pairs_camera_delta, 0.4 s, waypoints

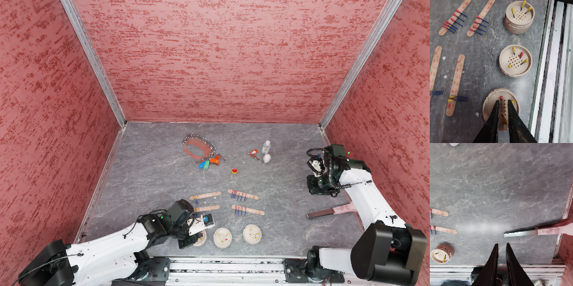R 383 183 820, -1 46 89, 100 2 1, 12. L -58 341 793, 55 42 72, 25 74 -62, 13. Camera 882, 1 -63 -77

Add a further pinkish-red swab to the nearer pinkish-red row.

R: rotation rx=+0.0 ry=+0.0 rz=+0.0 grip=+1 | L: position x=+4 y=+6 z=+15 rotation rx=+1.1 ry=+1.1 rz=-1.0 grip=-1
